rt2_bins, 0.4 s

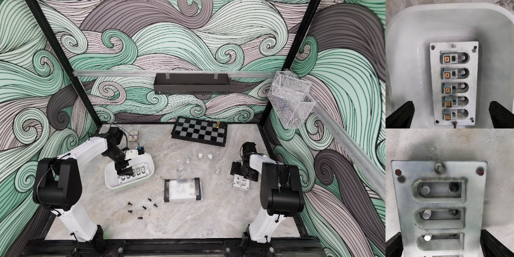R 334 -342 22, 24 -6 -97, -30 -95 -1, 90. L 346 249 86, 10 -24 -97, -93 -36 0, 91. Camera -123 -65 854, 69 -1 -72, 0 -100 1

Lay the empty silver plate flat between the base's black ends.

0 127 128 128 128 129 128 10 128 128 128 128 128 128 0
